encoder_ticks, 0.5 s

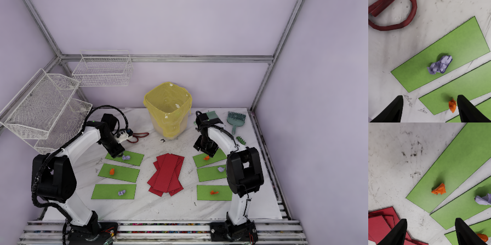R joints 17 107 85 -65 0 48, 347 -198 92, 6 0 -100, -53 -85 -3, 62. L joints -7 101 78 -59 -1 40, 354 263 95, 14 -1 -99, -73 -67 -10, 65. Camera -109 -81 905, 63 -1 -78, 0 -100 1
2238,3263,3013,1310,2053,2598,62,1971,3198,2937,1376,2035,2507,65

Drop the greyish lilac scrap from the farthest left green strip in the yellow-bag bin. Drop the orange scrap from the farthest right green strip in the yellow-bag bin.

2235,3272,3028,1261,2039,2608,62,1950,3267,3021,1252,2038,2555,65
